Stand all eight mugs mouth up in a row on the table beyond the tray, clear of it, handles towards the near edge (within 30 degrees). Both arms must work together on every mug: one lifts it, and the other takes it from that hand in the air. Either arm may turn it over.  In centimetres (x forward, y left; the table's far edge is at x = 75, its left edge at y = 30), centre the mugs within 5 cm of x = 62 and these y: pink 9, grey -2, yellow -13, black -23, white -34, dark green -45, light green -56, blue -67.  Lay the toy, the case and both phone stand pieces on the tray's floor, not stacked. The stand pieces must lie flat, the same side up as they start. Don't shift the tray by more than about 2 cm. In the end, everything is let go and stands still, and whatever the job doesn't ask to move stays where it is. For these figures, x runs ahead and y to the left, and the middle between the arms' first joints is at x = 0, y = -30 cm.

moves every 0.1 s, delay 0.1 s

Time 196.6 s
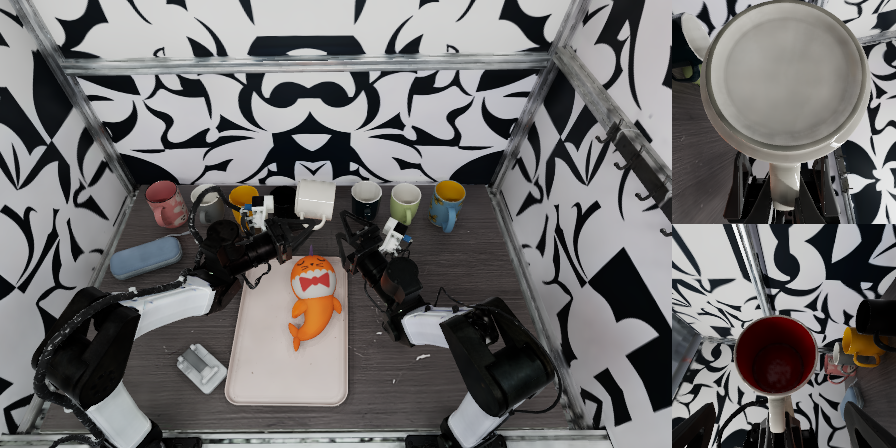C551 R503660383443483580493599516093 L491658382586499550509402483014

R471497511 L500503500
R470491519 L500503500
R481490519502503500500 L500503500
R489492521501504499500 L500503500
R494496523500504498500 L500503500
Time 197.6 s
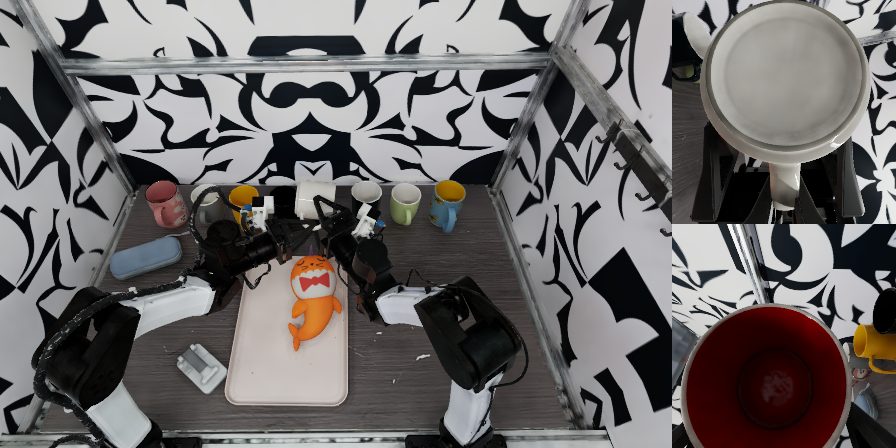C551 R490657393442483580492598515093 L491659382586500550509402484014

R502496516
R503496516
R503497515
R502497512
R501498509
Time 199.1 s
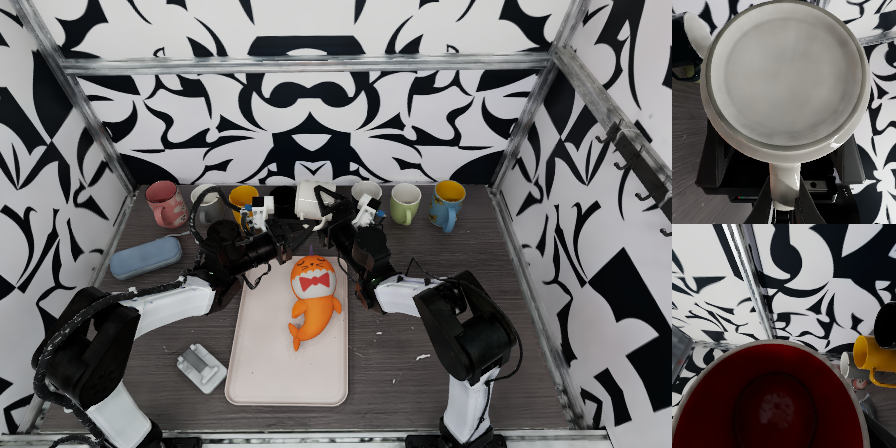C551 R490656398443484581494599515093 L491659382586500550509402484014

hold
R500498501501500501472
R500497502501500501471
R500499501500500500481
R500499501500500500481
R501499501500500500481
hold
L500499499500501499540
L500499499500501499540
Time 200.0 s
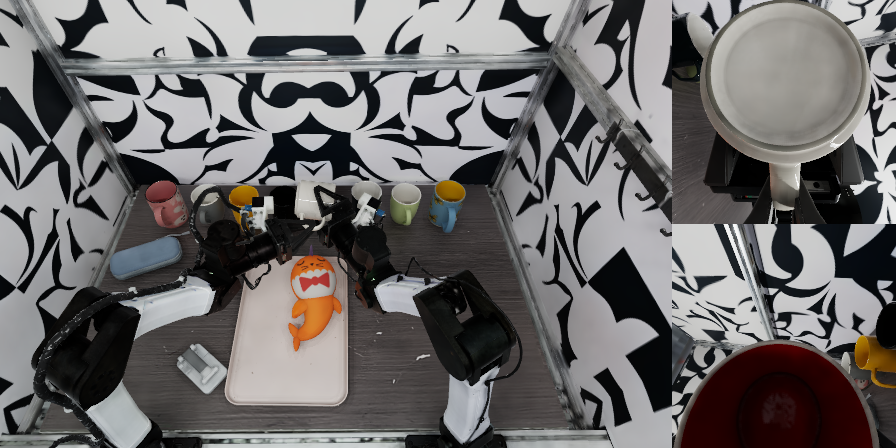C551 R490656399443484580494599515085 L491659382586499551509402484023

R501498500 L500501499500501500540
R501488498504500503490 L500508500497500501540
R501486498504500503490 L500509501496500502536
R501485498505500503490 L500511501496500502517
R501485498505500503490 L500512501495500502500
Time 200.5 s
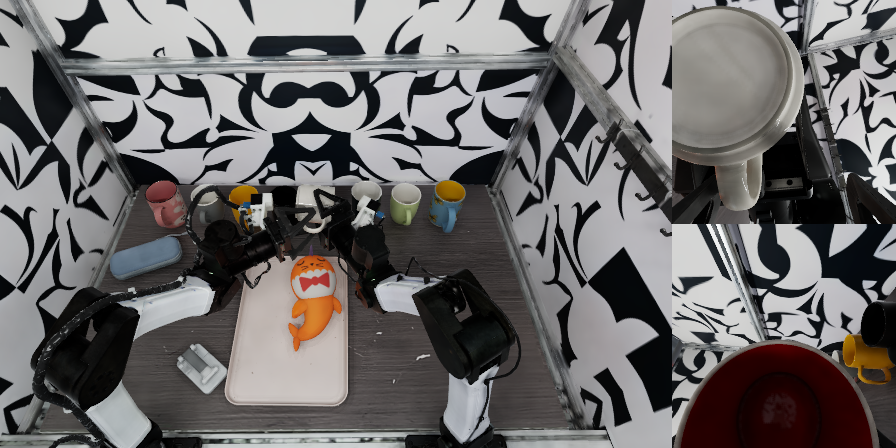C551 R490660399442488581496599511085 L491656382586495550507402480093

R501485498505500503490 L500512501495500502500
R501485498505500503490 L500512501495500502500
R501487498504500503490 L500510501496500502500
R511490504503500502490 L489509495497500502500
R520492510 L478507488
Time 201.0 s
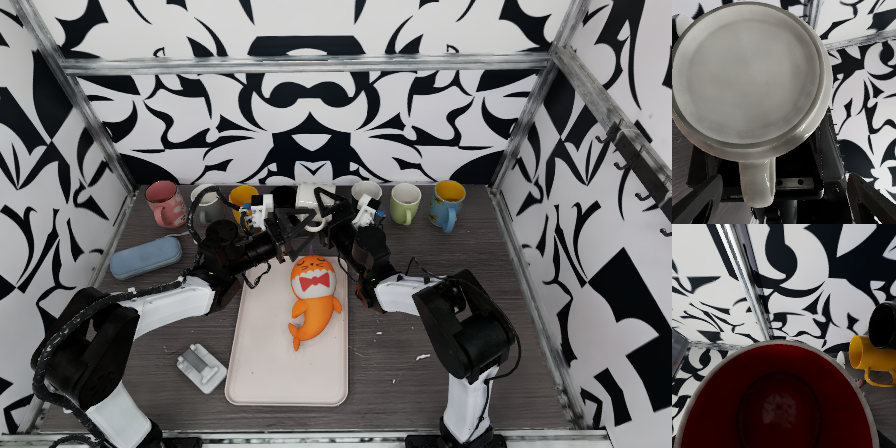C551 R491657399442485580494599515085 L491658381587498550508402483093

R521496518501502495490 L467507486496498501500
R516499523500503489490 L459503489495496501500
R504502525499503482490 L457504497490493502500
R497509525497503476490 L458511503484490504500
R495518517494502480490 L472514504485493503500
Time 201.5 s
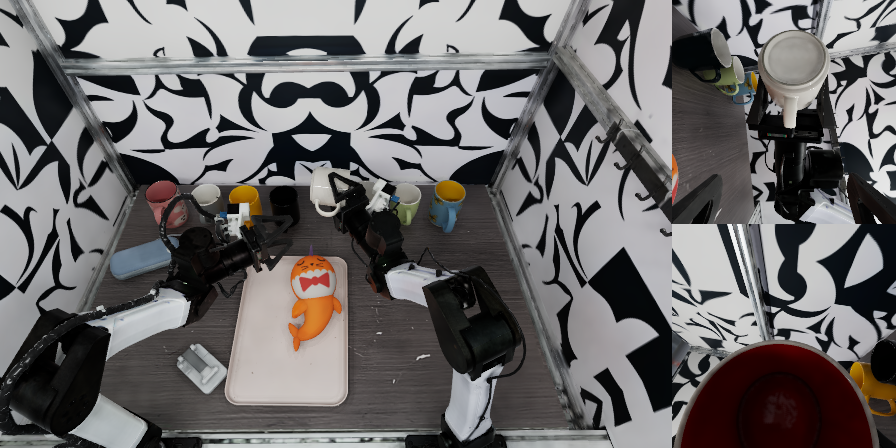C551 R498651408446485583505598521085 L475658378583504556511401490093

R494527518492503477490 L472522505482492504500
R496532522491504475490 L468527506479490505500
R497530528492505472490 L460527508477486505500
R499529530493506470490 L457523509477485505500
R502530530492508469490 L457522510477484505500
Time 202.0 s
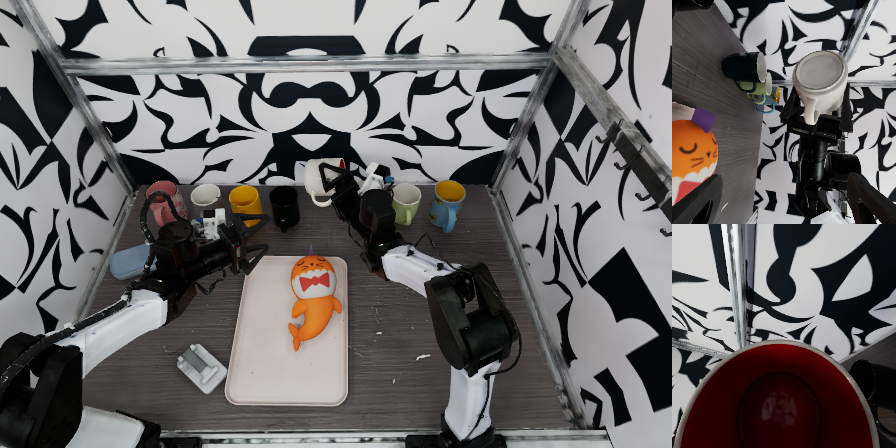C551 R495653416446499584530593521085 L462664380575521563516402513093

R503532530492509468490 L457522512476483506500
R503534529491508468490 L456519512477483506500
R503535527491508468490 L456518510477483506500
R503535525491507467490 L455519508477483505500
R503534523491507467490 L455520507477483505500
